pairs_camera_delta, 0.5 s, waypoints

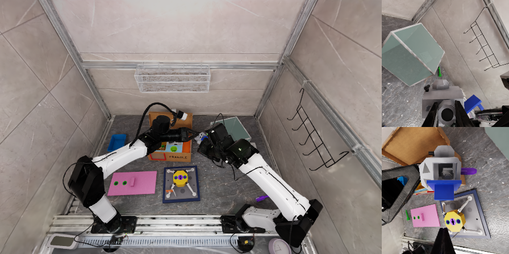R 53 102 716, -39 10 91, 81 51 29, 0. L 20 36 775, 92 -3 39, 38 -12 -92, 20. Camera 905, 1 -65 -76

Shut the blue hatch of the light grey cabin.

R: position x=+4 y=-10 z=+14 rotation rx=-0.6 ry=+0.7 rz=+0.0 grip=+1 | L: position x=+0 y=+1 z=+1 rotation rx=-0.1 ry=-0.1 rz=+0.1 grip=-20
